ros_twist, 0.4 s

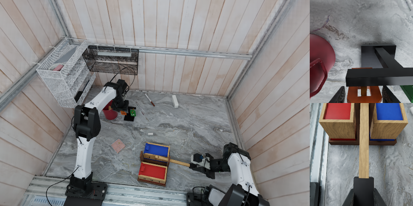R 137 -234 112, 9 71 -69, 99 -11 1, 23. L 462 213 89, 11 -3 -99, -2 -100 3, 49. Camera -106 -41 880, 64 4 -77, 9 -100 2

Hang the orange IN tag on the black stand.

right_twist: {linear: {x: 0.000, y: 0.000, z: 0.000}, angular: {x: 0.00, y: 0.00, z: 0.00}}
right_gripper: {position: 0.012}
left_twist: {linear: {x: 0.004, y: 0.000, z: 0.074}, angular: {x: 0.00, y: -0.02, z: 0.00}}
left_gripper: {position: 0.049}
